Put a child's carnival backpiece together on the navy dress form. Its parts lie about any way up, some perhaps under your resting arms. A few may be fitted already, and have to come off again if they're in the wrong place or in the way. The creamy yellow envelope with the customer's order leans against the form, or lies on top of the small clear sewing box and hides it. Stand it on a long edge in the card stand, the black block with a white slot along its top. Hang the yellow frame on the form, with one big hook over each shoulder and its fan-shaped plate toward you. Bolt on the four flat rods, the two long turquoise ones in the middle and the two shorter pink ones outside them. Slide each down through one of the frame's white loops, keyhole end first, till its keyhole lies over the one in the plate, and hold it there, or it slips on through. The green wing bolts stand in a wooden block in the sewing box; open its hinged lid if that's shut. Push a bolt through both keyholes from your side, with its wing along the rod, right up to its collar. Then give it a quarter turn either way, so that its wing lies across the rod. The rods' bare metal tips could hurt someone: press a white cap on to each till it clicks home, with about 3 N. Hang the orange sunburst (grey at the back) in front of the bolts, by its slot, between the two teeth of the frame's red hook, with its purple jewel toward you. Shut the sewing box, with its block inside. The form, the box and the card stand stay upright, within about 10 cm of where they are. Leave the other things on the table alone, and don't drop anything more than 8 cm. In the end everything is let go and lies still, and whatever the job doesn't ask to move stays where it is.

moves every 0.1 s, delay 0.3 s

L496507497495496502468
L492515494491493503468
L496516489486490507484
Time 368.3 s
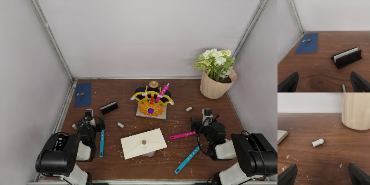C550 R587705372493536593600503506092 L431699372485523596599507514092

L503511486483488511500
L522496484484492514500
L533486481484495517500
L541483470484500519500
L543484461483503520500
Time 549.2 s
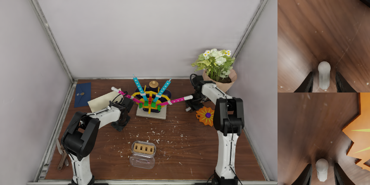C550 R581720397489599509549513414040 L471719368489596525558485580040

R496499499500499500483 L499501499500500500484
R496499499500499500483 L499501499500500500484
R496499499 L499501499
R496497495498499500490 L496498494497499501490
R497494490496499500490 L494496490495499502490
R498481491498498499490 L496480496500502502490
R499468492500496499490 L498465502504504502490
R507446489506493496490 L504439511516509501490
R515424489514490494490 L510415524529514499490
R521405485522486490490 L513396528540517500490
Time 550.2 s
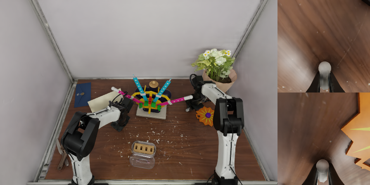C550 R581720396490599508549512414019 L470719367489596524559487580017

R525399480526484487490 L514391525545519502490
R524404478528481481490 L513393519547519506490
R522409480530480477490 L510394517549518508490
R513412487532480473490 L509390517551515510490
R505411494535481471490 L509385517553513510490
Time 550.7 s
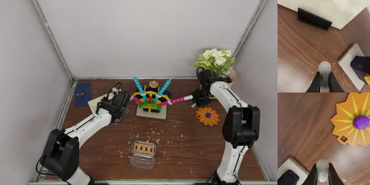C550 R584694388496597524561521424019 L472689371497582558571461559017

R491409501538482471490 L511381519553510512490
R485407505540485471490 L511379518553508513490
R476405507542489474490 L514378518552504513490
R471402508543492478490 L516377515552502513490
R466402506543496484490 L521384513549499510490
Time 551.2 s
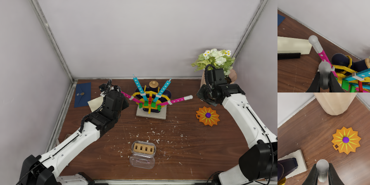C550 R584664381512579560584524451019 L475655376506539592585450516017

R464401504543499489490 L525390512547497506490
R462402500543504496490 L526424507535498502490
R461403495543506502490 L524457502525499499490
R456418491538507508490 L515477496515500498490
R451434489533506512490 L510486494510500497490
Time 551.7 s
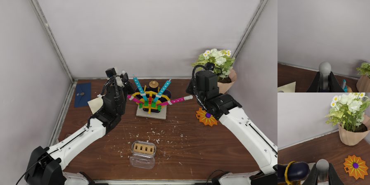C550 R566636382514541590595519476019 L484626386508492599594466490017

R458470493521504510490 L504486493507500497490
R468498497513502506490 L503484493506501496490
R488505500507502503490 L503483494506501496490
R497501500505502503490 L504484494505501496490
R501489499506501504490 L504485494505501496490
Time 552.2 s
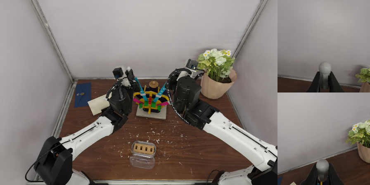C550 R542619379511509599594530486019 L489624387507481598595470488017

R502486498505501503490 L504486494505501497490
R502486499505500503490 L503487495504501497490
R502486499504500502490 L501490497503501498490
R501487499504500502490 L500492498
R501488499504500502490 L500494499
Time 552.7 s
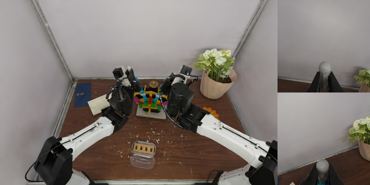C550 R539624379514507599594531485019 L489623386507479597594469487017

R501488499503500502490 L500495499
R501491499 L500495499
R501493499 L500496499
R501493499 L500495499
R501494499 L500496499
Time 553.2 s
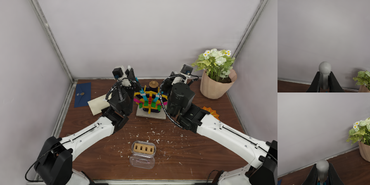C550 R540623379514505599594532485019 L490622386507477597594468486017

R501494499 L500497499
R501495499
R501496499
R501498499
hold
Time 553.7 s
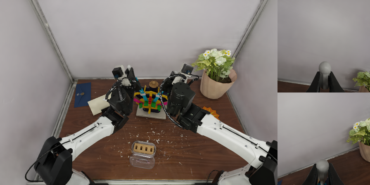C550 R540622379514505599593532485019 L490621386507477597594468486017

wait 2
R500500499
R500500499501500501490 L499499499501499499490
R498503499 L500503499
R496506499 L502506500
R496510500 L502509500500500500490
R497513501499500499490 L502513501
R498514501 L501515502
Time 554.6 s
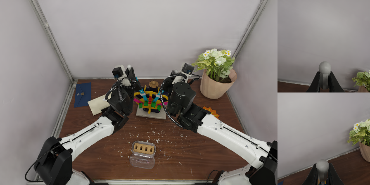C550 R540620379514503599593534486019 L490620386507476597593468485017

R499512501 L501515503
R499511501 L501514503
R499511501 L501513503
R499511501 L502514503498499502490
R499509501 L501514503498499502490
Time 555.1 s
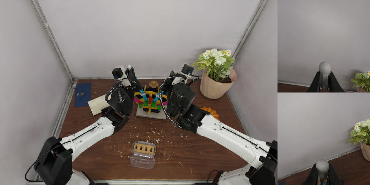C550 R539621378513503599593535487019 L490620385508475596593467484017

R499505501 L501513503498499502490
R499503501 L502510503
R499502501 L501507503
R499502501 L500504501
R499502501
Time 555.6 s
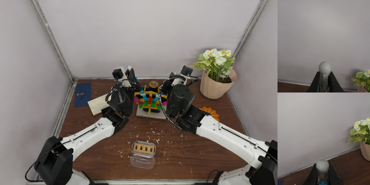C550 R539623379513504599593534486019 L490622385508475597593468484017

R499502501
R499502501
R499502501
R499502501
R499502501
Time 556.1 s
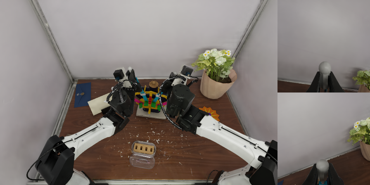C550 R539623379514504599593534486019 L490623386507476597594468485017

R499502501
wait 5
R500501500 L500499500501500499490
R499503500 L501501500
R498504500501500501490 L501503499
R497508501 L503508500
R496510501 L504512501
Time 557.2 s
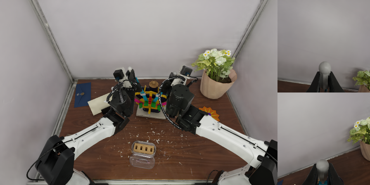C550 R539623379514504599593533486019 L490623386507476597594468485017

R496510501 L505514502
R496510501500500500490 L505514502499500501490
R495515501498499499490 L507521503496500505490
R492525502496498498490 L509529504494500510490
R491529502490496496490 L509532505489502511490
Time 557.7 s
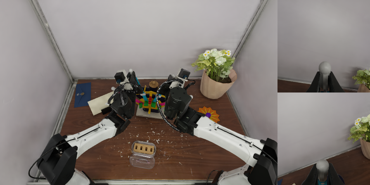C550 R538627379514504599593534486019 L492626385507476597593468485017

R490533502485494493490 L508536506484503511490
R492530502486496488490 L508534506484503505490
R493527502489497483490 L506527505488502499490
R493526502495499484490 L506527505494500499490
R493525502499501484490 L506525506499498501490
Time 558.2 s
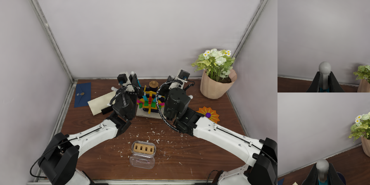C550 R537629379513505599592535486019 L493630385509478597594471485017

R494525502501501491490 L507526506500498506490
R494525503500501496490 L507526506500498512490
R494525503495498499490 L507527505494500516490
R494527503489496501490 L507528505489502518490
R494527503488497497490 L507528505487503512490
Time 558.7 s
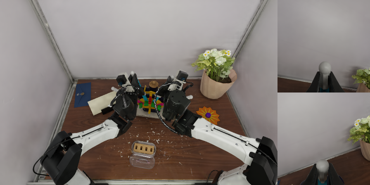C550 R537629379515500599594532486019 L493630386507475597593466485017

R493526503488497492490 L506527505487503506490
R493527502489497490490 L507527506489502504490
R493526502490497490490 L506527507489502505490
R494526502491497491490 L506527506490501506490
R494526502491497491490 L507527506490501507490
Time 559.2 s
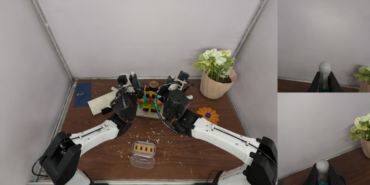C550 R537629379515502599593535485019 L493630385508475597594471485017

R493526502491497491490 L506527506490501507490
R493525502491497491490 L506527506490501507490
R494525502491497491490 L506526506490501507490
R494525502491497491490 L506526506491501508490
R494525502491497491490 L506526505491501508490
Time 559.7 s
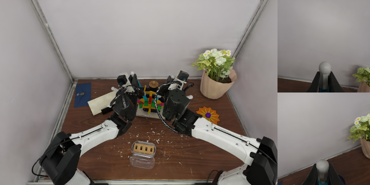C550 R537629379515502599593534485019 L493630385508476597594469485017

R494525502491497491490 L506526505491501508490
R494525502491497491490 L506526505491501507490
R496516502494498494517 L502514503495500504519
R499507501497499498517 L499502501499500501519
R500504501498499499515 L497498501500500500516
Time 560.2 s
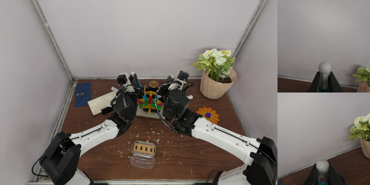C550 R537629379515502599593534485019 L493630385508477597594469485017

R502493499502500503500 L495484498505499495500
R505491495502502503500 L492480494507498494500
R507492491502503503500 L491480490507497494500
R504494480501502501500 L492486479506499494500
R502495469500501498500 L495492469504501495500
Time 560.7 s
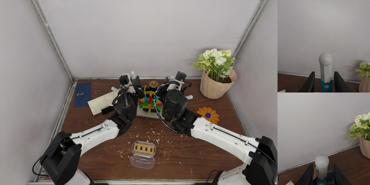C550 R536632379514506599594530485034 L494634386509482598595472486035

R505487466496495487518 L504509464496514499540
R511480469492490475518 L511522466488525502540
R532471482488490467509 L503535475479532503537
R544466492486491463500 L496545482472534504517
R552476503483492461500 L486553480467532504509
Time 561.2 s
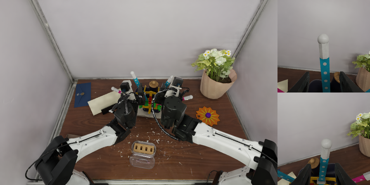C550 R534633371510508599597522488047 L496641378516488598595474481064

R554493508479492458500 L487557470463532504500
R549517513473490457500 L490558455461532502500
R544530516470489458500 L489557445460532500500
R543540520467487461500 L490552435460530497500
R542547522465486463500 L490548427461529495500
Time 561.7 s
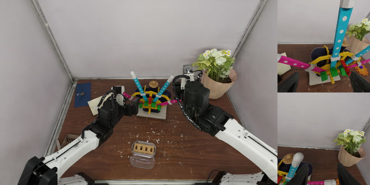C550 R552624372510522597597478495052 L488660372547527584587469462091

R545551520463484467500 L493541420462529492500
R546550517462483471500 L494534416463528489500
R548552511462481475500 L497525416464525484500
R548552507461479477500 L500518416465523481500
R545556500460477481500 L504515427467517478500
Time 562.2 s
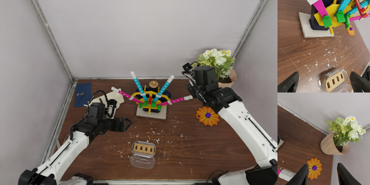C550 R572641383519556581577440523052 L481683349567562541574445462091

R542556497460475483500 L506512437469512477500
R537557492460473487500 L512516458477506481500
R533556489460471489500 L518520476486502486500
R527554487462468491500 L520519486494502491500
R522553486463466493500 L520515491499502493500
